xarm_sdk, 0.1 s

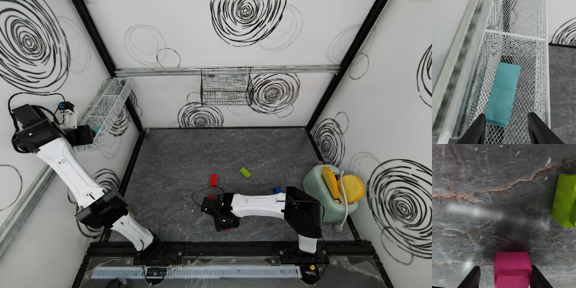R 109 18 25, 0 1 -100, 19 -98 -1, 49. L 339 549 393, 73 11 -67, 16 -99 2, 43. Camera -125 55 885, 64 0 -77, -1 -100 -1
right.set_servo_cartesian([108.6, 18.0, 24.9, -179.6, -0.2, 11.2])
right.set_gripper_position(453)
left.set_servo_cartesian([338.6, 548.6, 392.7, 178.7, -47.7, 10.2])
left.set_gripper_position(400)

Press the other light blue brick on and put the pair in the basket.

right.set_servo_cartesian([107.5, 12.7, 19.3, -180.2, 0.2, 10.7])
right.set_gripper_position(464)
left.set_servo_cartesian([320.5, 537.0, 439.9, 180.2, -57.0, 10.5])
left.set_gripper_position(407)
